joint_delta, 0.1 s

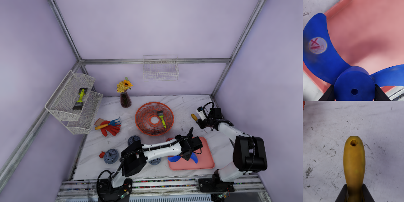R joints -4 93 55 -17 -18 -23, 401 -279 78, 56 27 -78, 42 -91 -1, 20. L joints -71 116 96 -55 -9 -36, 169 -113 87, 24 -19 -95, -56 -83 2, 51. Camera -109 88 906, 66 -1 -75, -1 -100 0

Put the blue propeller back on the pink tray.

R500500500500500500480 L475578563511465462458
